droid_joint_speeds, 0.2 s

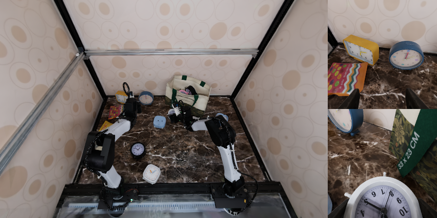R joints 28 132 76 28 -3 -5, 529 -26 40, 76 45 -46, 52 -85 4, 85. L joints -11 97 60 11 -18 -8, 494 260 189, 90 14 -41, 15 -99 0, 59. Camera -123 68 882, 64 -2 -77, -1 -100 1

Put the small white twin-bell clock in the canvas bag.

[-0.05, -1.21, -0.88, -0.60, -0.14, 0.45, 0.52, 0.00, 0.00, 0.00, 0.00, 0.00, 0.00, 0.36]
